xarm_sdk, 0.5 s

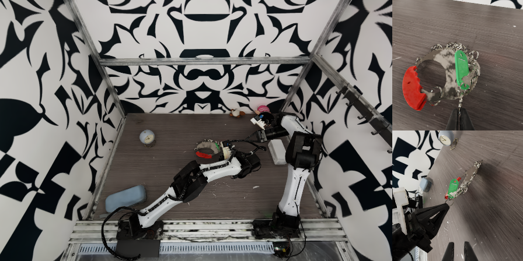R 408 -230 151, -1 92 -39, 56 -32 -76, 12. L 342 -85 93, 77 32 -55, 35 -93 -5, 1. Camera -116 62 885, 62 -1 -78, -1 -100 1
right.set_servo_cartesian([407.9, -230.4, 150.8, -117.3, -30.8, 15.6])
right.set_gripper_position(109)
left.set_servo_cartesian([342.2, -84.9, 92.5, -175.3, -56.2, 16.8])
left.set_gripper_position(9)

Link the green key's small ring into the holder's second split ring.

right.set_servo_cartesian([407.8, -230.5, 150.8, -117.4, -30.8, 15.7])
right.set_gripper_position(106)
left.set_servo_cartesian([345.2, -84.5, 96.8, -178.9, -57.2, 21.0])
left.set_gripper_position(0)
